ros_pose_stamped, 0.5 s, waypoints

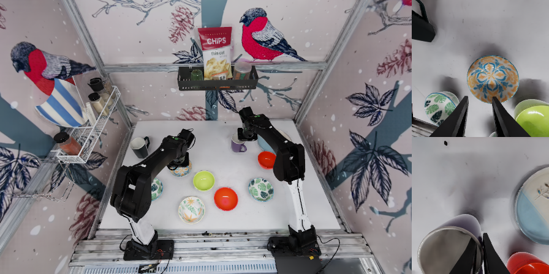R 529 -167 91, 36 -2 -93, -3 -100 1, 8. L 353 208 116, 26 21 -94, 11 -98 -18, 37. Camera -120 65 881, 65 -1 -76, -2 -100 -1
right_pose: {position: {x: 0.5295, y: -0.1672, z: 0.0910}, orientation: {x: 0.983, y: -0.014, z: 0.184, w: 0.007}}
right_gripper: {position: 0.0082}
left_pose: {position: {x: 0.3533, y: 0.2077, z: 0.1157}, orientation: {x: -0.984, y: -0.042, z: -0.139, w: 0.100}}
left_gripper: {position: 0.0365}

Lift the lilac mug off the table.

right_pose: {position: {x: 0.4988, y: -0.1188, z: 0.1394}, orientation: {x: 0.982, y: -0.016, z: 0.190, w: 0.003}}
right_gripper: {position: 0.0011}
left_pose: {position: {x: 0.3533, y: 0.2077, z: 0.1156}, orientation: {x: -0.984, y: -0.042, z: -0.138, w: 0.100}}
left_gripper: {position: 0.0356}
